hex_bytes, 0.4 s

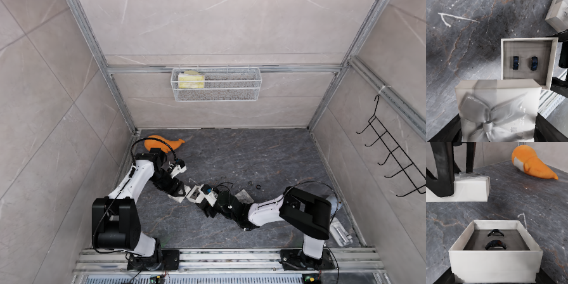R -50 816 353, -75 42 52, 57 0 82, 68. L -158 771 363, 44 90 -5, 77 -41 -50, 73. Camera 901, 0 76 64, 100 0 0

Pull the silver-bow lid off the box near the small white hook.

7FF7F37FF80A8007FC4E466E6F8895A1482587942B
